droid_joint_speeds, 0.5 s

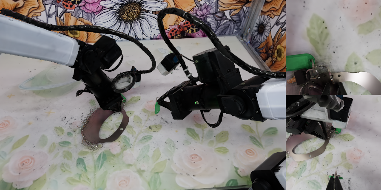R joints 29 64 24 1 -19 -1, 245 -107 101, 49 64 -59, 69 -70 -18, 2. L joints -38 113 73 -34 10 26, 308 28 19, 11 -29 -95, -91 -42 2, 12. Camera -137 -39 512, 71 -3 -71, -6 -100 -2

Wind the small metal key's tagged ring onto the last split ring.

[0.00, 0.00, 0.00, 0.00, 0.00, 0.00, 1.00, 0.15, -0.17, -0.71, 1.13, 0.36, -0.08, 0.88]
